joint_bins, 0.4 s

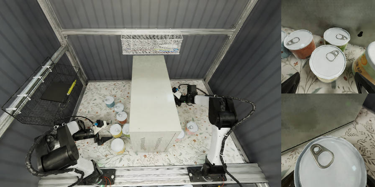R joints -2 128 81 -6 -48 -46, 507 -193 28, 41 73 -54, 87 -49 0, 91. L joints 28 93 40 -54 63 108, 235 260 72, 30 -85 -45, -94 -33 0, 91. Camera -51 60 794, 63 -1 -77, -2 -100 -1

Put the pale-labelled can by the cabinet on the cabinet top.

133 132 132 130 131 133 255 128 128 128 128 128 128 255
